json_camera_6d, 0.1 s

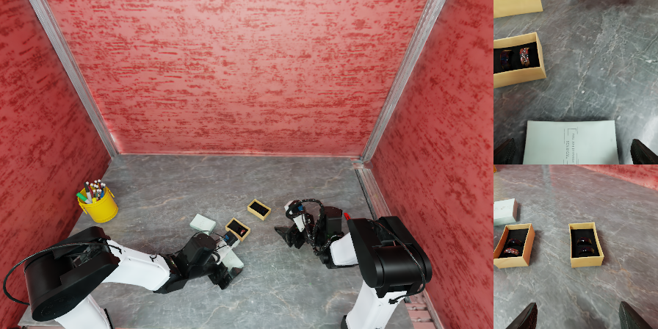R 127 200 866, -67 -15 72, 68 -51 53, 63. L -56 304 814, 58 15 80, 62 55 -55, 95. Camera 815, 0 -71 -71
{"right": {"position": [0.127, 0.200, 0.866], "rotation": [-0.293, -0.845, -0.447, 0.678, -0.513, 0.527], "gripper": 0.063}, "left": {"position": [-0.056, 0.304, 0.814], "rotation": [0.526, -0.820, -0.227, 0.622, 0.553, -0.555], "gripper": 0.095}}

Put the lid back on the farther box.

{"right": {"position": [0.127, 0.200, 0.866], "rotation": [-0.293, -0.846, -0.446, 0.677, -0.513, 0.528], "gripper": 0.064}, "left": {"position": [-0.057, 0.309, 0.820], "rotation": [0.531, -0.820, -0.212, 0.629, 0.550, -0.550], "gripper": 0.096}}
